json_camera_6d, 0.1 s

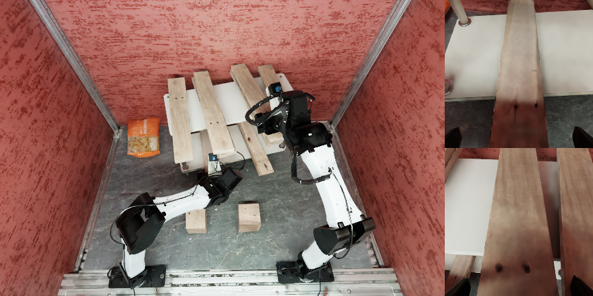R 156 -111 808, -24 -34 91, 95 -27 15, 85. L -38 96 992, -17 -36 92, 98 -16 11, 93. Camera 1005, -2 -56 -83
{"right": {"position": [0.156, -0.111, 0.808], "rotation": [-0.195, -0.900, -0.390, 0.950, -0.273, 0.154], "gripper": 0.085}, "left": {"position": [-0.038, 0.096, 0.992], "rotation": [-0.105, -0.917, -0.384, 0.981, -0.160, 0.114], "gripper": 0.093}}

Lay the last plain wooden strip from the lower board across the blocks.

{"right": {"position": [0.155, -0.109, 0.806], "rotation": [-0.199, -0.901, -0.386, 0.945, -0.281, 0.168], "gripper": 0.086}, "left": {"position": [-0.038, 0.096, 0.992], "rotation": [-0.105, -0.917, -0.384, 0.981, -0.160, 0.114], "gripper": 0.093}}
